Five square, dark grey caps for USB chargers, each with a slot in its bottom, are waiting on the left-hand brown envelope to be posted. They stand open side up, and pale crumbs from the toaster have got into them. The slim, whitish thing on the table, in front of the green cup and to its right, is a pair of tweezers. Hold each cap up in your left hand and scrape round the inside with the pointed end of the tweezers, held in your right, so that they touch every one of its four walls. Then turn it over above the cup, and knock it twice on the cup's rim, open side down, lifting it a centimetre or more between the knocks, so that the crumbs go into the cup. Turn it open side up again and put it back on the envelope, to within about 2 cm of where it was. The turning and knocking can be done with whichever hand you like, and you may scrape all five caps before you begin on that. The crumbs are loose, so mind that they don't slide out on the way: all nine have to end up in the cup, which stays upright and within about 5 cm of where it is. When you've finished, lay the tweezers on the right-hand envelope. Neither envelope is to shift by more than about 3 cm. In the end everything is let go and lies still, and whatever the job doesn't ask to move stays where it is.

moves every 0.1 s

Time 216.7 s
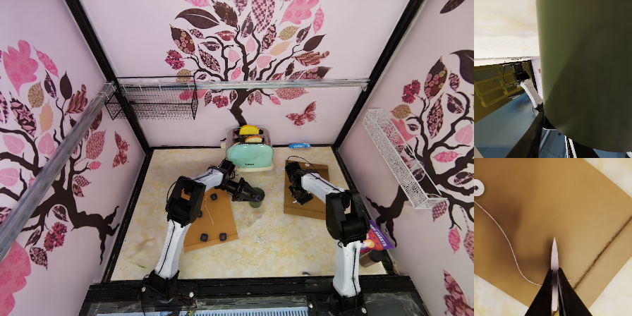C549 R582723374533593517542502409009 L523699362591514462540486591030

R508512502499499492492 L500495500
R507510502499499493492 L500496500
R505505503500500494492 L500498500
R504504502500500497492
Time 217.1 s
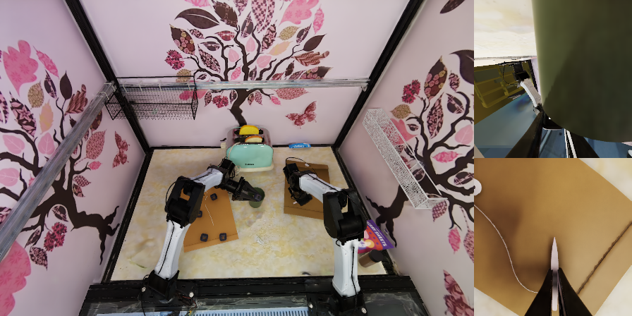C549 R583725375538591517543499410009 L523697362592514462540485591030

R504504501
R502504500
R501504499
R500504498
R500503498
R499503498
R499503498
R499503498
R499503498
R499503498
R499503498
R498496500501500501492 L493494491507501497490
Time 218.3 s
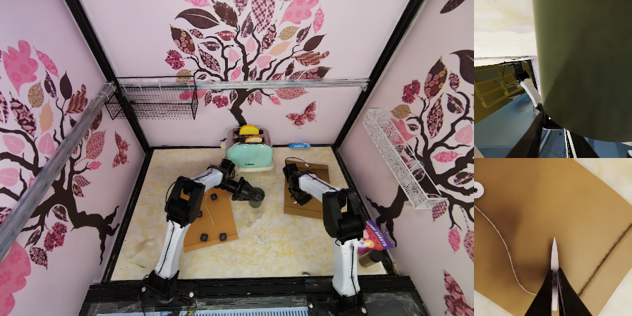C549 R584725375539590518543499410009 L523697362592514462540485590030

R498489502503500501492 L487487483515503494490
R498473505507500502492 L480479474521503492490
R497458509511500503492 L476472470525504490490
R494450508507501509492 L481479477541506483490
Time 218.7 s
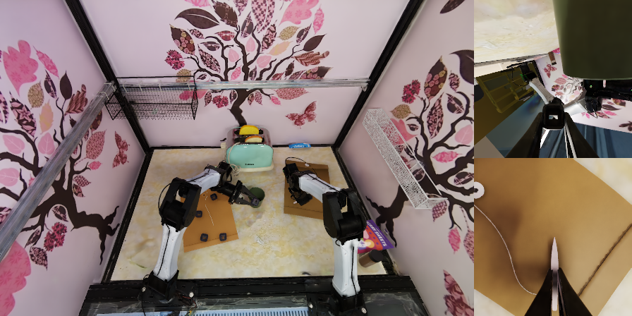C549 R583725375538591518543500410009 L519691354591514460542465584030

R490442508503502514492 L487489490556508476490
R486443508501502520492 L492500498567509472490
R484450504499503523492 L494504500572510470490
R481462495496503526492 L496504502576510468490
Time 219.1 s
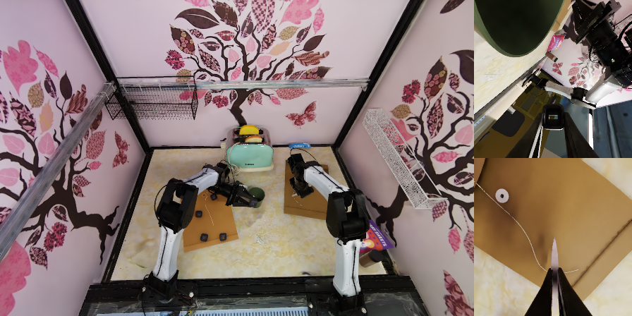C549 R580716379522596516540506409009 L517689351591514460532415543030

R478467493495503527492 L496502503579511467490
R475470495496503528492 L496502503580511466490
R474472496496503528492 L496501504581511466490
R473474496495504529492 L497501505581511466490
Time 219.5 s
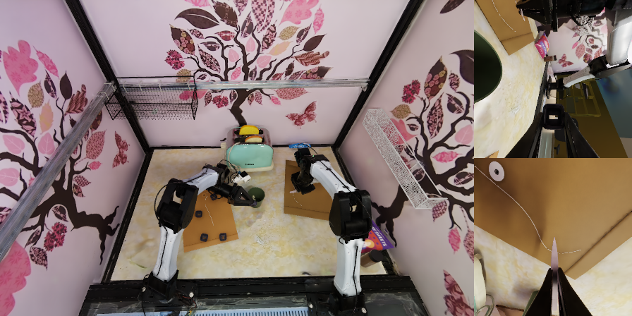C549 R574711378498599510536510407009 L517689351590514460502404471030

R472473496495504529492 L497501505581511466490
R471470497496504529492 L497501505582511465490
R471467497497504529492 L497501505582511465490
R471464498497505530492 L500504513564509477490
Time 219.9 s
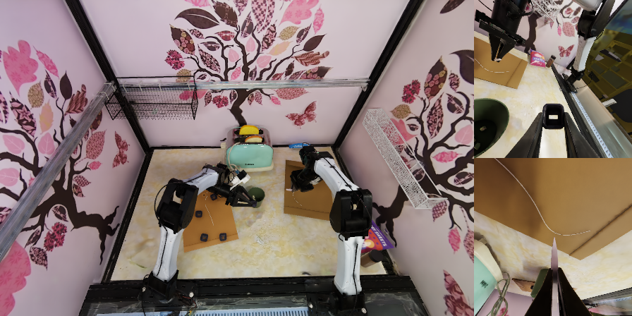C549 R567708378472596505529513405009 L517689351590514459470453417030

R472462499497505530492 L503507522546507489490
R472460500497505530492 L506510532534505499490
R472458500497504530492 L507517537526504505490
R471455500497504530492 L506527534519503509490
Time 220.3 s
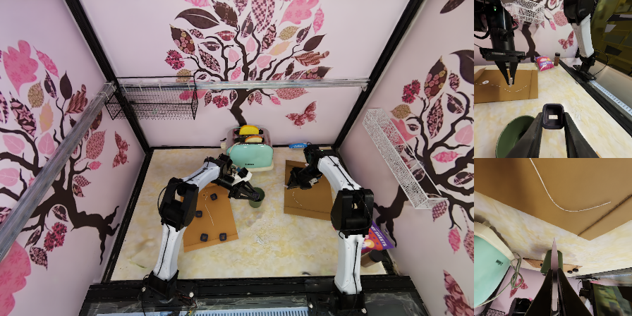C549 R561703378448586502521515404009 L520687359589524462463490408030

R472453499497504531492 L504531531515502512490
R473451499496504531492 L503529525512501511490
R473450499496504531492 L502525522510501510490
R473449500496504531492 L500521515506501507490
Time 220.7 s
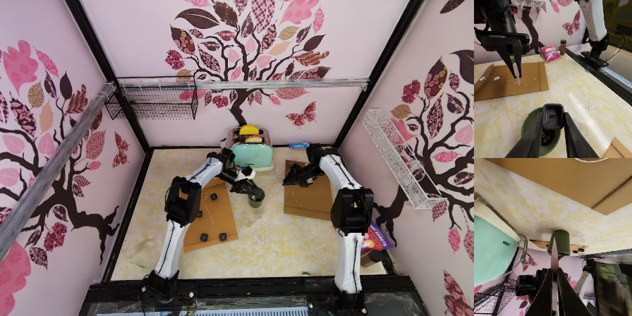C549 R554696379428569501514515402009 L521691367587536465463500407030

R473448498495503532492 L499519511503500505490
R472446498494502532492 L497518505500500504490
R472445497493501532492 L497517504499500503490
R466447493491500531492 L498516504
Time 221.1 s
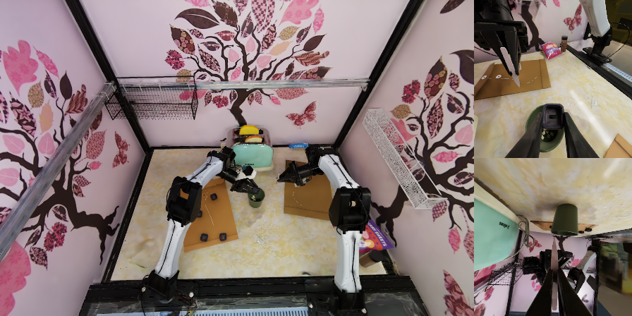C549 R547689380412548498508511401009 L521692368586538465462501407030

R460448488490498530492 L498516504
R458455484491496524492 L499513503
R458462482492494518492 L499508502
R465470483493494513492 L500501502
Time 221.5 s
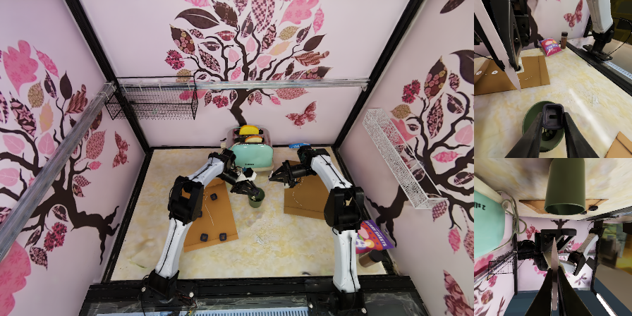C549 R535683376406531491511504401009 L521696368585540464462498408030

R474474486494496510492 L500498501
R483474490496498508492 L501499501
R486473491498498507492
R487474491500498506492
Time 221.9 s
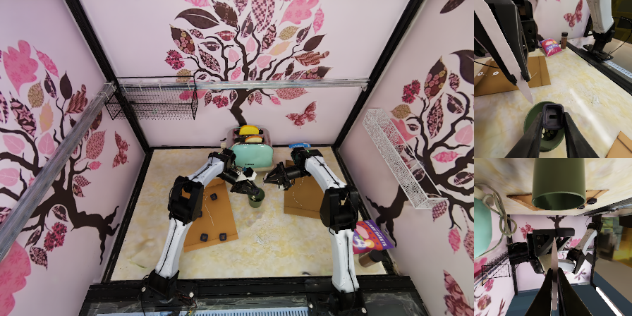C549 R530683374405528486514499401009 L521695368585540465462499408030

R487475491500498506492
R487476491500497505492
R488477491500498505492
R488477491500498505492
